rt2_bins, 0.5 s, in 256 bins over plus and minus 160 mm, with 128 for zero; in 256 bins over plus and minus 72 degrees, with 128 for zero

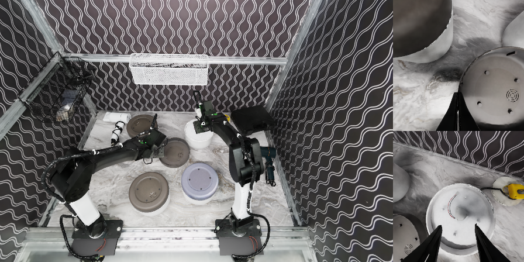R 475 -147 136, 54 20 -82, 35 -94 0, 57. L 354 84 77, 53 -4 -85, 2 -100 7, 2. Camera -153 -94 885, 62 -3 -78, -1 -100 3

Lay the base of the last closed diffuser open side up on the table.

0 139 128 108 129 123 147 101 125 130 108 132 133 128 255
